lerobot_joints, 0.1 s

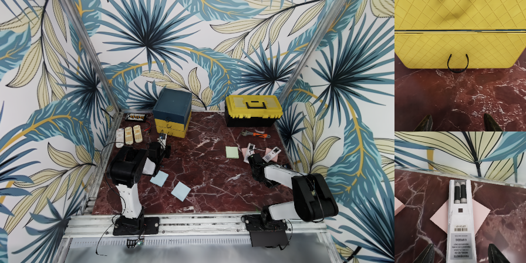R joints 9 81 29 -33 55 85, 205 -413 62, 14 -81 -56, -98 -19 2, 56. L joints -12 110 33 52 1 1, 429 204 41, 87 -21 -45, -24 -97 0, 51. Camera -113 76 901, 60 -6 -80, -3 -100 5
{"right_j1.pos": 8.7, "right_j2.pos": 80.9, "right_j3.pos": 28.8, "right_j4.pos": -33.4, "right_j5.pos": 55.5, "right_j6.pos": 85.1, "right_grip.pos": 60, "left_j1.pos": -12.5, "left_j2.pos": 110.3, "left_j3.pos": 32.9, "left_j4.pos": 52.5, "left_j5.pos": 0.5, "left_j6.pos": 1.5, "left_grip.pos": 54}

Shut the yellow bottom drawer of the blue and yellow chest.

{"right_j1.pos": 8.7, "right_j2.pos": 80.9, "right_j3.pos": 28.7, "right_j4.pos": -33.4, "right_j5.pos": 55.5, "right_j6.pos": 85.1, "right_grip.pos": 60, "left_j1.pos": -12.1, "left_j2.pos": 109.1, "left_j3.pos": 32.9, "left_j4.pos": 52.8, "left_j5.pos": 0.9, "left_j6.pos": 1.4, "left_grip.pos": 55}
